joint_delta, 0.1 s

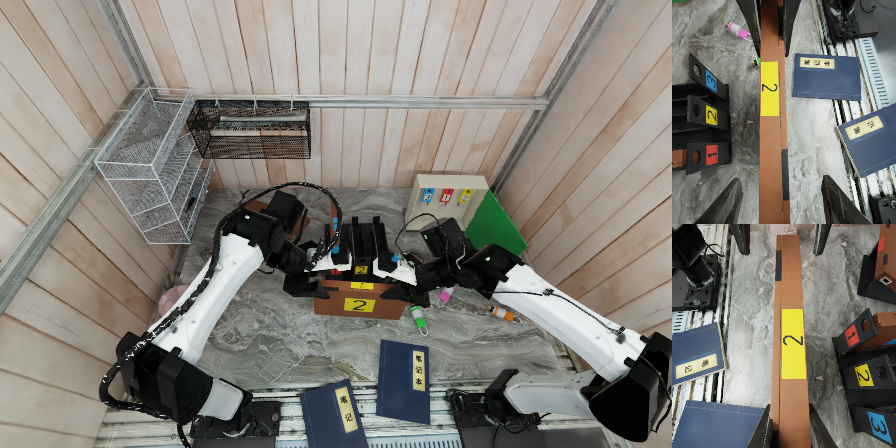R joints 36 75 66 -45 -33 -39, 213 -42 231, 7 73 -68, 100 -10 0, 23. L joints -25 84 87 -78 36 66, 221 93 260, -7 -62 -78, -99 11 0, 56. Camera -106 90 878, 62 -3 -78, -4 -100 1

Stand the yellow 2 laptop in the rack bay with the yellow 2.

R500499501499501499477 L476501452569489456501
